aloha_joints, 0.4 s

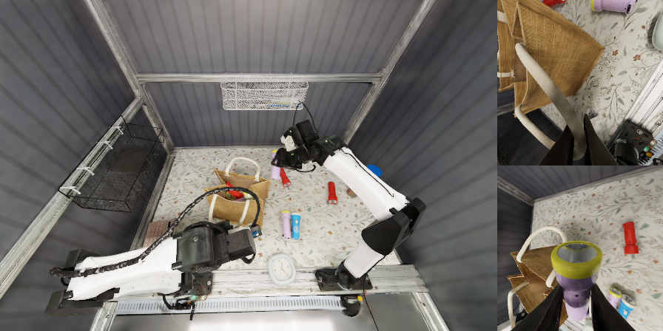R joints 27 102 106 -59 -11 30, 384 -67 270, 40 44 -80, 11 -89 -44, 34. L joints -78 63 63 -76 -32 4, 131 129 214, 56 -9 -82, -81 -25 -53, 10. Camera -51 61 796, 63 -1 -78, -2 -100 0
[-1.360, 1.095, 1.106, -1.324, -0.563, 0.068, 0.11, 0.472, 1.774, 1.848, -1.028, -0.199, 0.532, 0.37]

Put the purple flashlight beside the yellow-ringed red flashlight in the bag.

[-1.360, 1.094, 1.106, -1.316, -0.571, 0.071, 0.00, 0.549, 1.672, 1.791, -0.873, -0.284, 0.382, 0.00]
